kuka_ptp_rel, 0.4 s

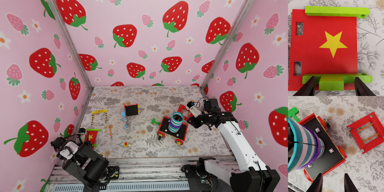R joints 3 63 61 -60 -13 -26, 254 -256 192, 45 26 -86, 51 -86 1, 34. L joints 60 68 29 -36 26 57, 163 444 32, 49 -3 -87, 0 -100 3, 59. Camera -132 66 863, 67 -2 -74, -2 -100 1

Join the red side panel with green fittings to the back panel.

R: GRIP(34.7)
L: PTP_REL {A1 -0.33, A2 0.13, A3 0.15, A4 -0.09, A5 -0.32, A6 -0.25}
L: GRIP(60.0)
